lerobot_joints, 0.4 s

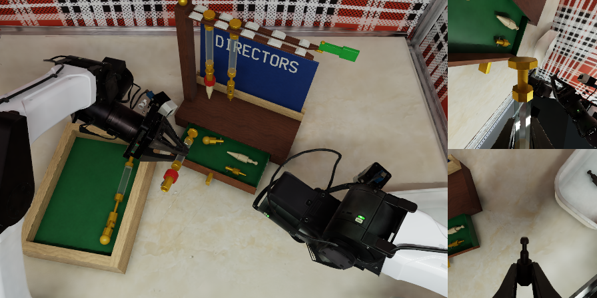R joints 54 69 53 -69 30 98, 188 -194 144, 43 -24 -87, -70 -70 -15, 14. L joints -16 123 91 -69 64 -5, 323 58 125, -32 -85 -42, 15 -49 86, 14. Camera -6 0 755, 47 -4 -88, -2 -100 3
{"right_j1.pos": 53.9, "right_j2.pos": 69.3, "right_j3.pos": 52.8, "right_j4.pos": -68.6, "right_j5.pos": 29.9, "right_j6.pos": 98.1, "right_grip.pos": 16, "left_j1.pos": -15.5, "left_j2.pos": 123.5, "left_j3.pos": 90.7, "left_j4.pos": -69.0, "left_j5.pos": 64.4, "left_j6.pos": -4.9, "left_grip.pos": 16}

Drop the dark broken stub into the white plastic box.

{"right_j1.pos": 45.6, "right_j2.pos": 63.0, "right_j3.pos": 43.9, "right_j4.pos": -68.7, "right_j5.pos": 37.4, "right_j6.pos": 93.8, "right_grip.pos": 12, "left_j1.pos": -15.5, "left_j2.pos": 123.5, "left_j3.pos": 90.7, "left_j4.pos": -69.0, "left_j5.pos": 64.4, "left_j6.pos": -4.9, "left_grip.pos": 0}
